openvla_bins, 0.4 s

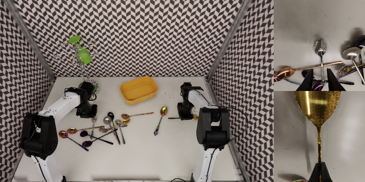R 267 160 956, 0 64 77, 4 77 -64, 5. L -264 147 927, 1 55 84, 100 1 -1, 25. Camera 889, 0 -62 -78

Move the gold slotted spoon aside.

134 127 135 132 127 127 0 129 132 131 123 124 122 70
